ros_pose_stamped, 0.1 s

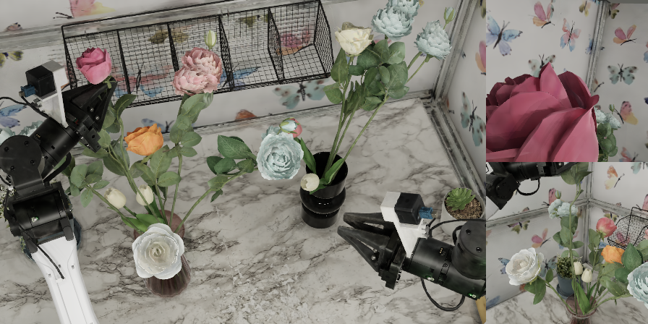R 100 -82 574, 63 77 -4, 77 -63 0, 20. L 375 222 637, 59 -78 22, -81 -57 15, 4. Camera -377 176 1460, 57 -12 -81, -21 -98 0
right_pose: {position: {x: 0.1000, y: -0.0821, z: 0.5736}, orientation: {x: -0.652, y: -0.311, z: -0.625, w: 0.295}}
right_gripper: {position: 0.0199}
left_pose: {position: {x: 0.3747, y: 0.2219, z: 0.6370}, orientation: {x: 0.580, y: -0.233, z: 0.670, w: 0.400}}
left_gripper: {position: 0.0038}

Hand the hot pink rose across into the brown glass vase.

right_pose: {position: {x: 0.0998, y: -0.0819, z: 0.5738}, orientation: {x: -0.652, y: -0.310, z: -0.626, w: 0.294}}
right_gripper: {position: 0.0209}
left_pose: {position: {x: 0.3688, y: 0.2234, z: 0.6209}, orientation: {x: 0.568, y: -0.252, z: 0.684, w: 0.382}}
left_gripper: {position: 0.0009}
